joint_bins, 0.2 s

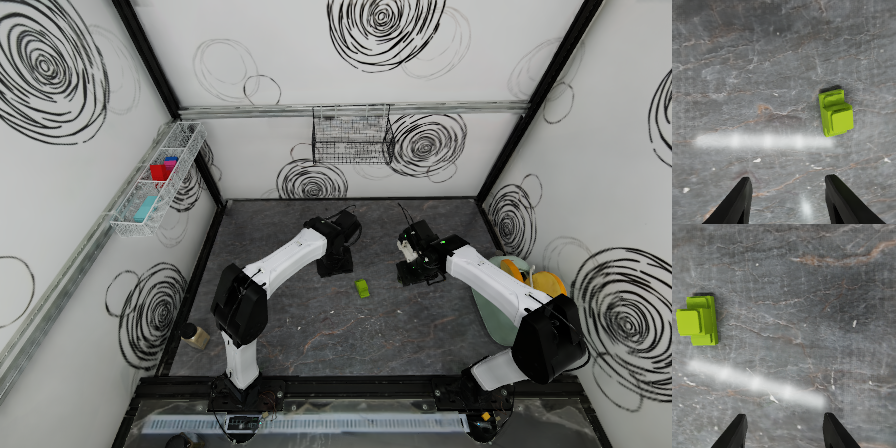R joints 26 87 68 -55 -1 11, 291 -161 127, 24 14 -96, 25 -96 -8, 50. L joints -39 107 94 -67 0 -47, 307 54 135, 13 -11 -99, 12 -98 13, 48. Camera -125 55 885, 64 0 -77, -1 -100 -1

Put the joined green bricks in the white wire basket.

112 106 113 136 126 114 140 121 150 147 123 128 114 135
